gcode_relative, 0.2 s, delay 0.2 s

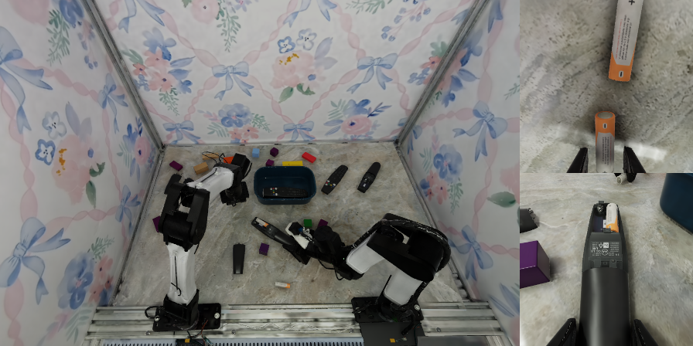R 226 -30 17, 50 71 -50, 82 -57 0, 39. L 408 168 20, 21 5 -98, 21 -98 0, 29. Camera -118 68 882, 61 0 -80, -3 -100 -2

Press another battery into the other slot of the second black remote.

T1 G91 G1 X0.0 Y0.0 Z0.0 A0.0 B0.0 C0.0 S0.0
T2 G91 G1 X-4.3 Y-3.2 Z13.3 A-0.9 B0.4 C0.5 S0.0
